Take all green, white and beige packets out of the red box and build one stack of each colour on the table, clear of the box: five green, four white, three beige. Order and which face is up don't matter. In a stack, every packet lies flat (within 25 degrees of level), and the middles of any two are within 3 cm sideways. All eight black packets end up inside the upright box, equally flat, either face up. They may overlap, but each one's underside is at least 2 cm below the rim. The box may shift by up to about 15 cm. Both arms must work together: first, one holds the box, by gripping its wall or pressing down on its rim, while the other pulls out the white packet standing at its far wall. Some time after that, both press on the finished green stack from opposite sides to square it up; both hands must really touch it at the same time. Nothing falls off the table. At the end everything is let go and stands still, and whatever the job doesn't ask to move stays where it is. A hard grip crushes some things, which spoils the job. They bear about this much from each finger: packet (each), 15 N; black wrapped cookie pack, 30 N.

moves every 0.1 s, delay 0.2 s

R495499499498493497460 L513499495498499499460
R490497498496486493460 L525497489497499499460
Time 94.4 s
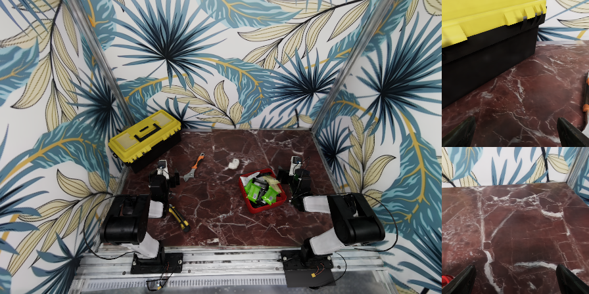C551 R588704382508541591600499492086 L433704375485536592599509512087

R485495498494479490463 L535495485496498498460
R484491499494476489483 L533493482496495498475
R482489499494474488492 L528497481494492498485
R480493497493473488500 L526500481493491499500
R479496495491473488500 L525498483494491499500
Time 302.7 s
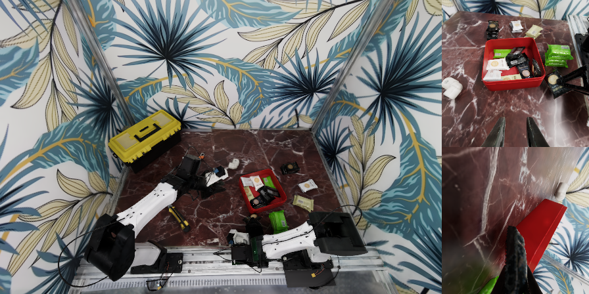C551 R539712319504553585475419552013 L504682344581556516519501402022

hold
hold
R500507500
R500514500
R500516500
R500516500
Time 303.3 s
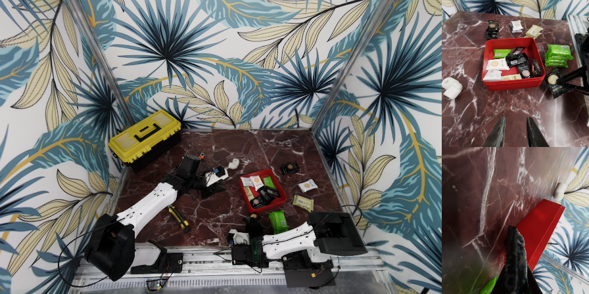C551 R539712319503552585475418551013 L504682344581556516519501402022

R499510500
R498506500
R499504500500501500515
R500504500500501499515
R500504500500501499509
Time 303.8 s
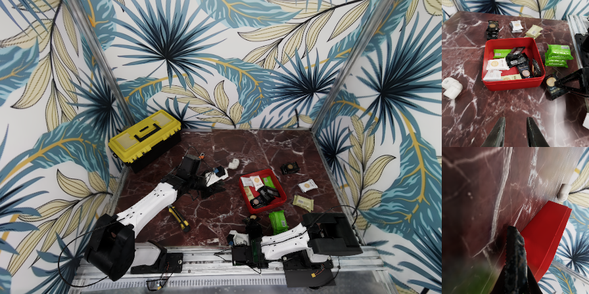C551 R539716319503552585476418551016 L504682344581556516519501402022

R500503500
hold
hold
R498499491
R497498481
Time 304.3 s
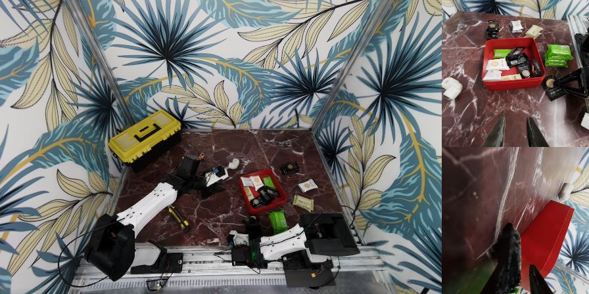C551 R540717319504552585475418551027 L504682344581556516519501402022

R499487477499501501522
R504476478497504501522
R511466490494511504511
R515460498490517508500
R518460506488520510500
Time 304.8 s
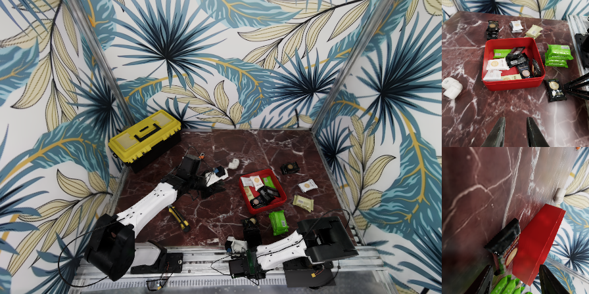C551 R536713312501552586478417550049 L504682344581556516519501402022

R521464510487521510500
R523473514487520509500
R523479516486519509500
R522486521485519510500
R520491524485518512500
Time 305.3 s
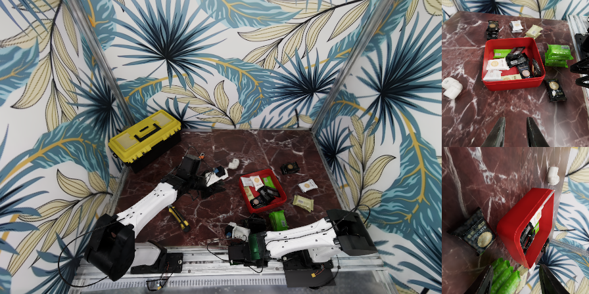C551 R539698316510562578506421561049 L504682344581556516519501402022

R518496527485516512500
R514500528485515514500
R508501530486514516500
R505501531487513518500
R501500532487512519500
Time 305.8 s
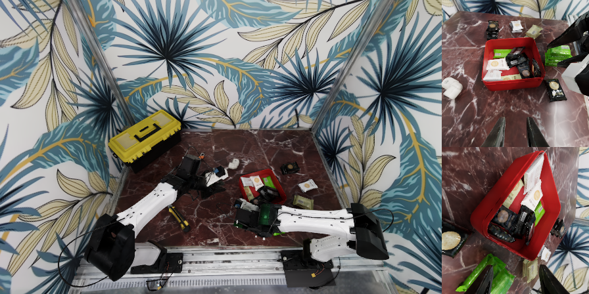C551 R548696329522574564534433566049 L504682344581556516519501402022

R500498533488512520500
R496498535489512521500
R495500536489512521500
R492503536488512520500
R491503537488512520500
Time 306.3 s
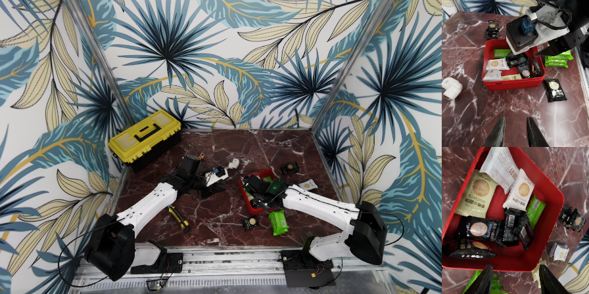C551 R554696343522585548562450561049 L504682344581556516519501402022

R489503537489512521500
R489504535490512521500
R489503522493508517500
R489506518493508516500
R490507516493508516500
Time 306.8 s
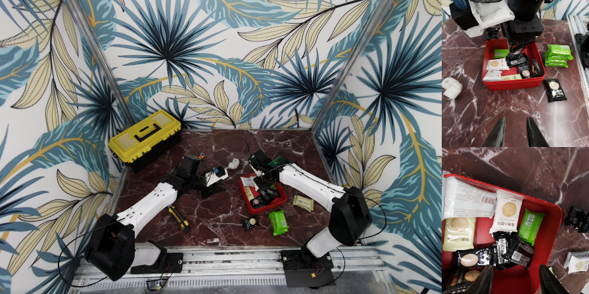C551 R555698358514594532581470550049 L504682344581556516519501402022

R490508519494509516500
R493509516494509514500
R491508512496507513500
R490506511497506512500
R491504510498505511500
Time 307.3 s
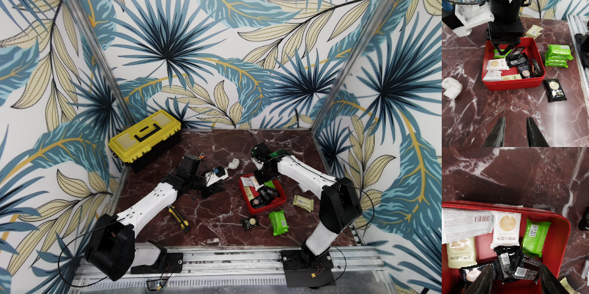C551 R554702364507597523589484542049 L504682344581556516519501402022

R492503511499505510500
R492503511499504510500
R492504511499504510500
R493502510499503509500
R493500508500502508500
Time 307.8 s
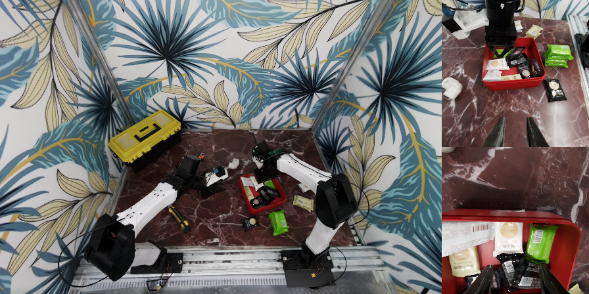C551 R553706366503598519593490536049 L504682344581556516519501402022

R492497507501501507500
R492496507501500507500
R493496506501500506500
R493496506501500506500
R495497505501500505500
